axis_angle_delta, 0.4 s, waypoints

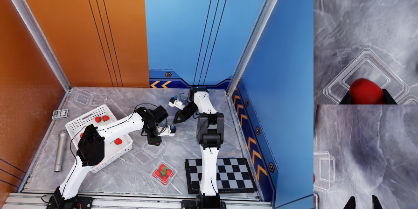R 431 -193 79, -12 58 -81, 72 -51 -47, 22. L 304 -87 70, 0 -23 -97, -98 -17 4, 37. Camera -141 -108 920, 64 3 -77, 3 -100 -1

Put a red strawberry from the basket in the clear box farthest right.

right rotation: -0.54 -0.84 0.00 0.2; gripper: 2.2
left position: 0.2 -0.8 -2.3; rotation: -0.99 0.09 -0.05 0.3; gripper: 2.6
